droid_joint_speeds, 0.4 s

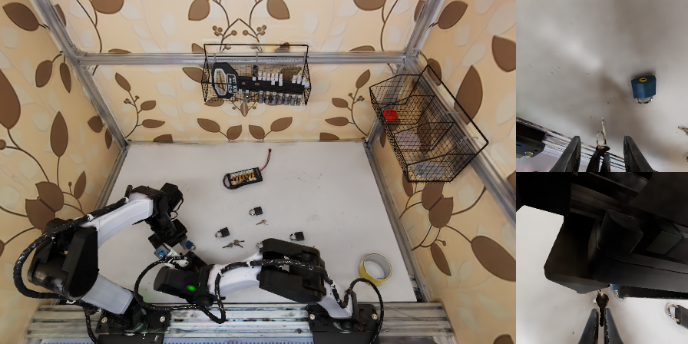R joints 84 121 74 -2 40 16, 161 181 67, 69 44 -57, 67 -69 28, 3. L joints -19 88 53 -65 12 -61, 190 203 67, -20 -15 -97, 67 -74 -3, 36. Camera -156 -61 892, 63 0 -78, -1 -100 -1

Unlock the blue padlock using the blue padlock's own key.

[0.01, 0.00, 0.00, -0.01, 0.00, -0.01, 1.00, -0.01, 0.00, -0.01, 0.01, -0.01, -0.02, 0.61]
